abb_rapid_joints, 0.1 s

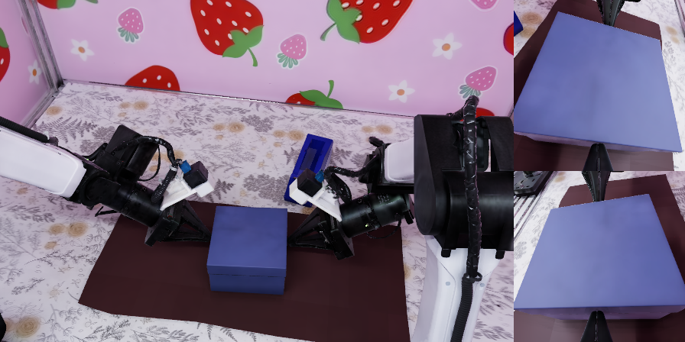R joints 7 111 62 -51 -61 -88, 273 -120 74, -19 85 -50, 98 11 -18, 0. L joints -27 96 42 0 46 29, 257 36 76, 3 -83 -56, -96 -19 23, 0. Camera -218 -131 714, 71 11 -70, 16 -99 1
T_ROB_R: MoveAbsJ [7.3,111.1,62.2,-50.5,-60.6,-88.3], vmax, fine, tool0;
T_ROB_R: g_MoveTo 0.0;
T_ROB_L: MoveAbsJ [-26.5,95.6,42.0,-0.1,45.9,29.1], vmax, fine, tool0;
T_ROB_L: g_MoveTo 0.0;

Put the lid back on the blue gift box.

T_ROB_R: MoveAbsJ [7.7,114.5,61.3,-46.2,-60.2,-87.2], vmax, fine, tool0;
T_ROB_L: MoveAbsJ [-27.2,97.0,43.6,3.4,49.8,29.9], vmax, fine, tool0;
